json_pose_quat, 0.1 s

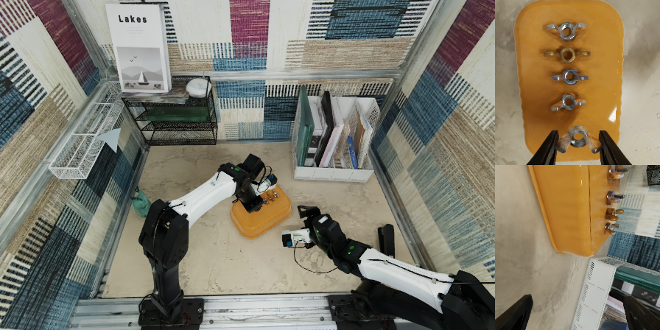R 266 -144 99, 78 28 -55, 52 19 83, 88. L 323 28 118, 13 -28 -95, -87 -49 2, 42. Camera -106 52 891, 62 0 -78, -2 -100 -1
{"right": {"position": [0.266, -0.144, 0.099], "rotation": [0.273, 0.503, 0.723, 0.387], "gripper": 0.088}, "left": {"position": [0.323, 0.028, 0.118], "rotation": [0.089, 0.854, -0.496, 0.129], "gripper": 0.042}}

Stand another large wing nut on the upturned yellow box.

{"right": {"rotation": [0.273, 0.503, 0.722, 0.388], "gripper": 0.089}, "left": {"position": [0.329, 0.029, 0.089], "rotation": [0.077, 0.862, -0.484, 0.130], "gripper": 0.036}}
